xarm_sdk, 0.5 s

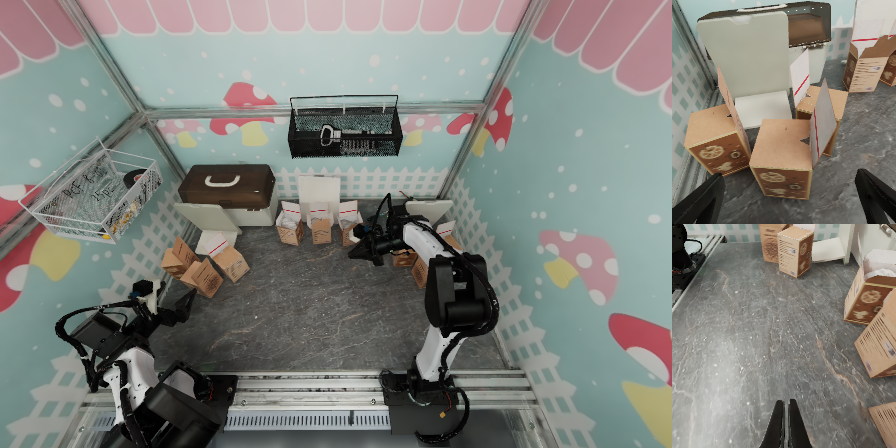R 348 -131 143, -2 86 -51, 100 1 -2, 2. L 232 389 145, 95 -18 -27, -21 -98 -7, 93. Camera -55 -76 795, 63 0 -77, 0 -100 0
right.set_servo_cartesian([347.5, -130.9, 143.4, -177.8, -59.4, 88.7])
right.set_gripper_position(16)
left.set_servo_cartesian([231.6, 388.5, 145.4, -165.9, -74.1, -25.7])
left.set_gripper_position(847)

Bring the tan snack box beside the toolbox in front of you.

right.set_servo_cartesian([347.5, -130.9, 143.5, -177.9, -59.3, 88.9])
left.set_servo_cartesian([235.8, 352.5, 198.4, -177.9, -76.4, -1.0])
left.set_gripper_position(846)
